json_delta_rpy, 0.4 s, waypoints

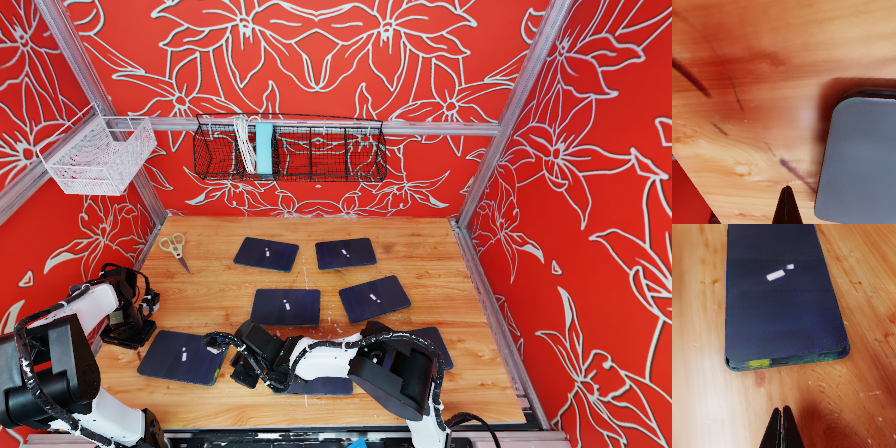R 184 162 47, 19 69 -70, 96 -26 0, 0. L 233 431 39, -6 18 -98, -14 -98 -17, 0. Camera -120 -68 860, 70 -2 -71, -1 -100 3

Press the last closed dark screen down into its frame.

{"right": {"position": {"x": 0.8, "y": 3.1, "z": 5.8}, "rotation": {"roll": 2.0, "pitch": -0.5, "yaw": 0.0}}, "left": {"position": {"x": -4.4, "y": 5.0, "z": -16.5}, "rotation": {"roll": 8.9, "pitch": 0.8, "yaw": 1.7}}}
